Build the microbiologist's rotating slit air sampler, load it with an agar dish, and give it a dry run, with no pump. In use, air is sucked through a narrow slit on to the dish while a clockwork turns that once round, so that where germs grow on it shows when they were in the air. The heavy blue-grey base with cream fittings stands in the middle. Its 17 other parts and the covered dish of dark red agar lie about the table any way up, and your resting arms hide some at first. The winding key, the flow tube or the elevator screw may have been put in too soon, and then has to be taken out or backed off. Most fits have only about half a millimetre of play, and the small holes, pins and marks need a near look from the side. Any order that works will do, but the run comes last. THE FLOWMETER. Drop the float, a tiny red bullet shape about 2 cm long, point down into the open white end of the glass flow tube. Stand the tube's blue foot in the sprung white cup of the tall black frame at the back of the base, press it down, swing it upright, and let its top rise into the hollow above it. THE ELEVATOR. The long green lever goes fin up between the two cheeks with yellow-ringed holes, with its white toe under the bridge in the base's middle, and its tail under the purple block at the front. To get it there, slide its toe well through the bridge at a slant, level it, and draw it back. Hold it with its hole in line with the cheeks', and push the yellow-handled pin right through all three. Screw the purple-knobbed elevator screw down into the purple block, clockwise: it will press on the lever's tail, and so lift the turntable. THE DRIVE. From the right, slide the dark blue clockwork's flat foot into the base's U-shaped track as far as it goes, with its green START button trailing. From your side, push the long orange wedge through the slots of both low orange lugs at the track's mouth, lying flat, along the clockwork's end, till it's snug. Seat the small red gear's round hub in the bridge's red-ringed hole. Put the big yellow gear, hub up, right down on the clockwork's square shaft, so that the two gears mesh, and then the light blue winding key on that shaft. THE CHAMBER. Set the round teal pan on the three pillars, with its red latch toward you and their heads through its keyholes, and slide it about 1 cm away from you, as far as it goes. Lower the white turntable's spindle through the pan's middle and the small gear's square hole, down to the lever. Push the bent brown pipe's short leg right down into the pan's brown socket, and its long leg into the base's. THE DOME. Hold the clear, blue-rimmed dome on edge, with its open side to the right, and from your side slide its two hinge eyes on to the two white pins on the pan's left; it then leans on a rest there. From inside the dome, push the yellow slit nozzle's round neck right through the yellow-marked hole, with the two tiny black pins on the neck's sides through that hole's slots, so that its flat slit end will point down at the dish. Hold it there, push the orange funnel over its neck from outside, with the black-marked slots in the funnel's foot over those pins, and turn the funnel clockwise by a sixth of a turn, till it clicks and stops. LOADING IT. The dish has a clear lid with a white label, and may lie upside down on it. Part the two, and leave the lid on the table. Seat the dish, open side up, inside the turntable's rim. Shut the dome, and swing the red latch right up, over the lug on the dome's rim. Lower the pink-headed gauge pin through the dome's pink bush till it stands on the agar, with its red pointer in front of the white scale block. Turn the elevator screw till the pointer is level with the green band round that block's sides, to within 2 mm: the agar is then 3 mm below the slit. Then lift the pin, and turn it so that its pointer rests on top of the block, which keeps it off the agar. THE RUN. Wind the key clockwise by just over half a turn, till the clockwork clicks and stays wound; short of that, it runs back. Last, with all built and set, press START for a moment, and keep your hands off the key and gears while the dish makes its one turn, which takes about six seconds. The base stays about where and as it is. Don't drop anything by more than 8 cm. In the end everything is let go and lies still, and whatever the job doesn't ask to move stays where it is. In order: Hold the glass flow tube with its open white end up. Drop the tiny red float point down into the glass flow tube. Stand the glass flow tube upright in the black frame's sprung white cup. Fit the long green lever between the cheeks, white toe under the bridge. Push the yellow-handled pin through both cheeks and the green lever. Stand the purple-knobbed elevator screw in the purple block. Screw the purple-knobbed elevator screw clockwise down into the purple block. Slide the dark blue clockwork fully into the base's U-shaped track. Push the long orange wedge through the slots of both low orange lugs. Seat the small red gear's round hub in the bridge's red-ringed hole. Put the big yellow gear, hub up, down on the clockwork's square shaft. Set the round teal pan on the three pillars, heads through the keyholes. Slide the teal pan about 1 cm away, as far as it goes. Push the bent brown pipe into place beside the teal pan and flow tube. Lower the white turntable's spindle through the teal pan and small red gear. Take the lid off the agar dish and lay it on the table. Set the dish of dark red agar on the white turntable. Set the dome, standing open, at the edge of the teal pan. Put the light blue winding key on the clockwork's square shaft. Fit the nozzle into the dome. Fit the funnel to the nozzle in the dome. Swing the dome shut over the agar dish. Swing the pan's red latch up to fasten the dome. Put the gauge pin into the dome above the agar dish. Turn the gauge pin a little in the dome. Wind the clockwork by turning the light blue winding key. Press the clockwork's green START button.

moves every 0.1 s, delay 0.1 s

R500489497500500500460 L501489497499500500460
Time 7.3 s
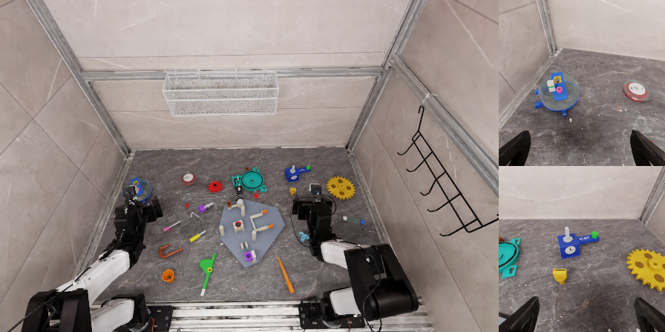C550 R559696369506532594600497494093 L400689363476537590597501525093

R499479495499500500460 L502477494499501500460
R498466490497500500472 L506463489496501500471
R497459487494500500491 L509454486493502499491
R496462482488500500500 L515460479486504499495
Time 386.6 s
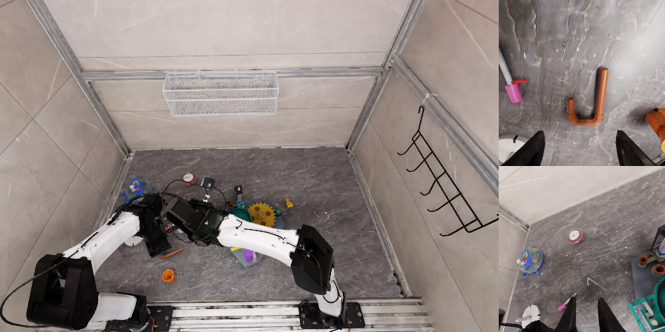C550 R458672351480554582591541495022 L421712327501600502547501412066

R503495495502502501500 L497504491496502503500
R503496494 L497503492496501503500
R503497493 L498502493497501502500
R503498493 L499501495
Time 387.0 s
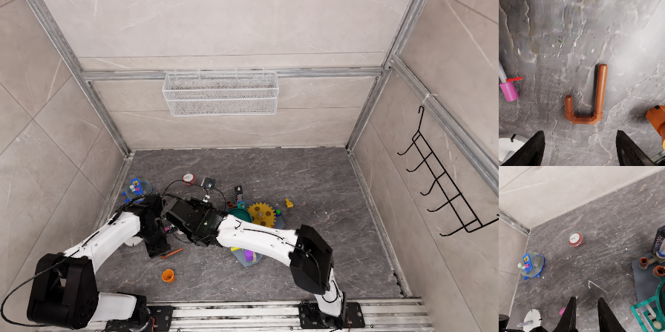C550 R458671352482553583590542493022 L420712326499600500546501411066

R503498494 L499500497
R503495497
R503494499
R502493499
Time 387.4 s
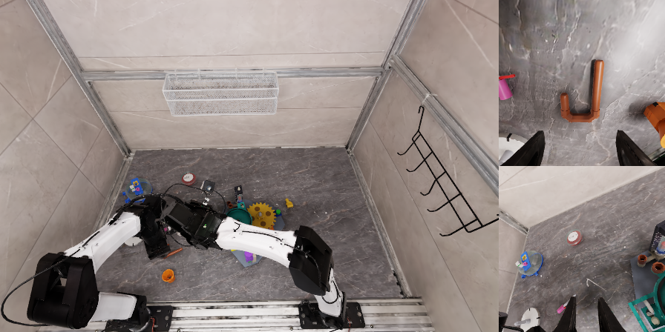C550 R458672350482553583591541493022 L419713325498600498545500411066

R502493499
R502494499
R502496499
hold
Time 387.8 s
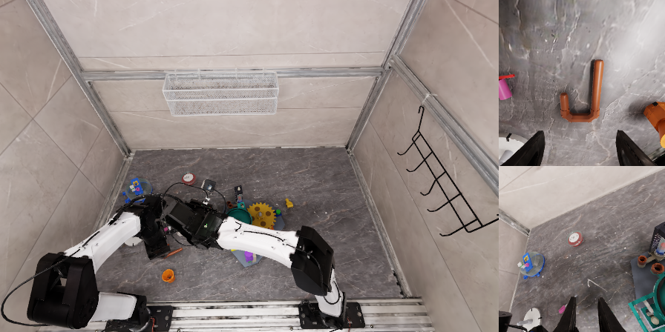C550 R458671350482552583590542493022 L419713325498600498545500411066

hold
R500502500
hold
hold
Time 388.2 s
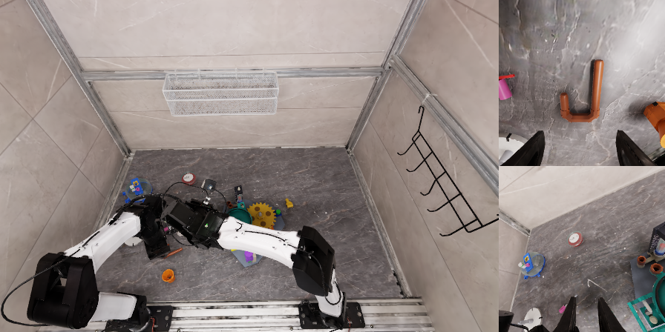C550 R458670350482552583590542493022 L419713325498600498545500411066

hold
L500507500
L499513500501499499500
L499513501
L500514503
L501513506
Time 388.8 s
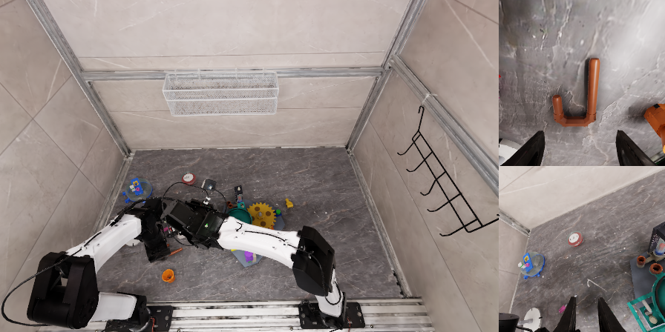C550 R459670350482552583591542493022 L419715324498600498545499411066

L501515505
L501514505
L501512505
L501512505
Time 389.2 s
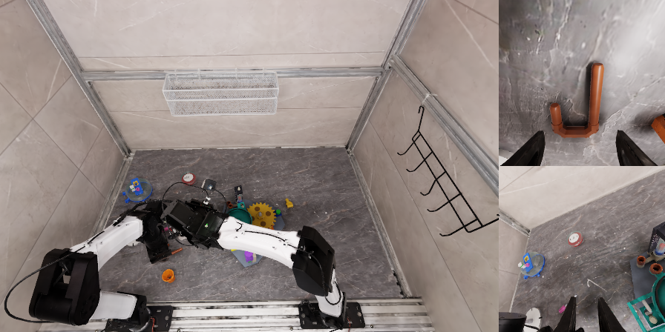C550 R459670350482552583591542493022 L419719324498600498545499411066

L501512504
L501512504
L501509504
L501506504
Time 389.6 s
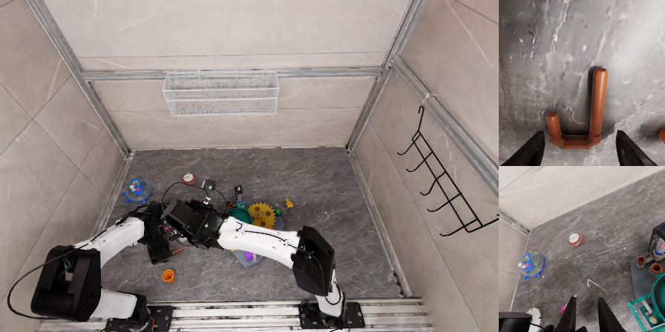C550 R459670350482552583591542493022 L419722324498600498545499411066

L501504504
L501504503
L500503502
L500502501
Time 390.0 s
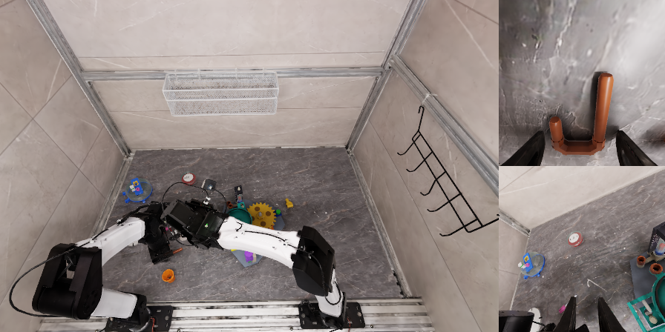C550 R459670350482552583591542493022 L419723325498600499545500411066

hold
hold
L500500499499500499473
L500500499499500499473
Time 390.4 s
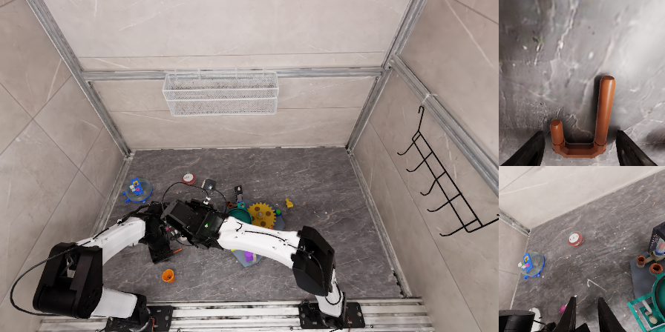C550 R459670350482552583591542493022 L420723325499600500545500411060

L500500499500500500485
L500500499500500500492
L500500499500500500492
L500500499500500500492
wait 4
R498506509 L501490485493494499490
R497511518 L502481470486489498490
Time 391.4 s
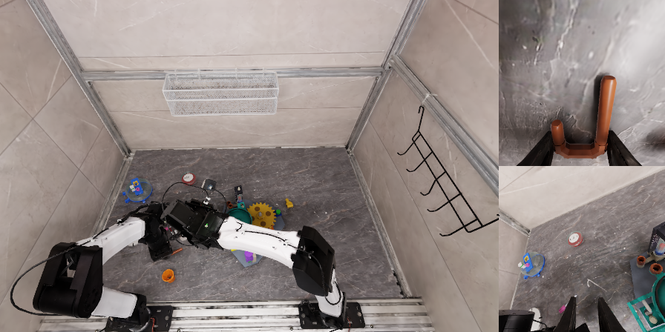C550 R459670350482552583591542493022 L420723325499600499545500411048

R496511517 L515467476482481494490
R497508513 L527454494482474491490
R497502507 L533452514481467489490
R496498503 L534458517476462488490
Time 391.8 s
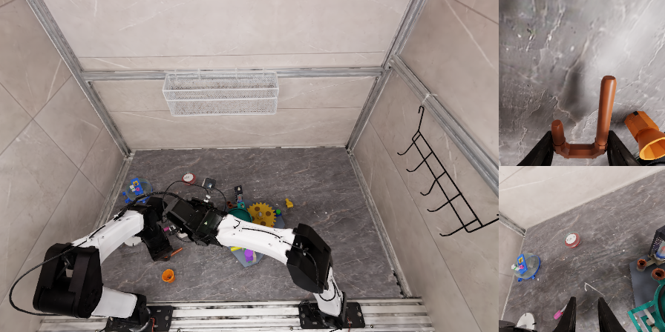C550 R458674353483553583591540493022 L423714322507599487559485421048

R496499503 L532465515471460487490
R497499502 L531466515469459486490
R498500502 L529465518469458486490
R499500502 L530465520469458486490
